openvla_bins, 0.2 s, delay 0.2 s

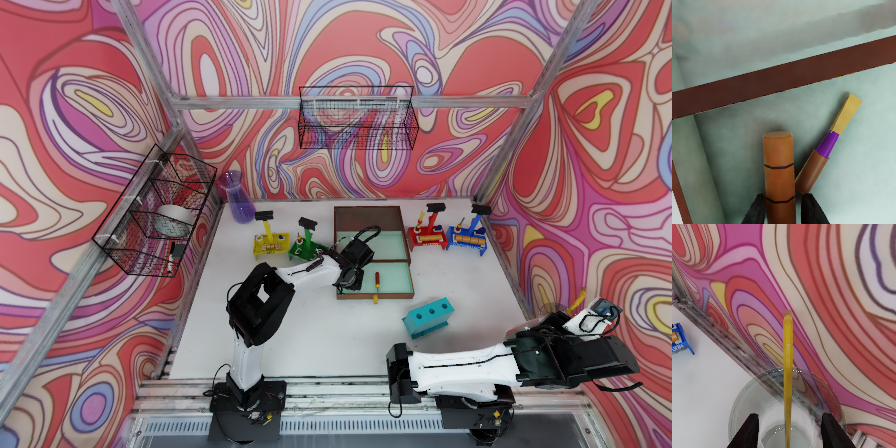R 529 218 617, 70 -24 68, 67 56 -49, 36. L 43 193 936, 11 32 94, 97 16 -17, 19. Camera 885, -1 -64 -77

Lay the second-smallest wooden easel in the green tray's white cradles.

128 128 128 128 128 128 102 129 115 115 129 128 126 28
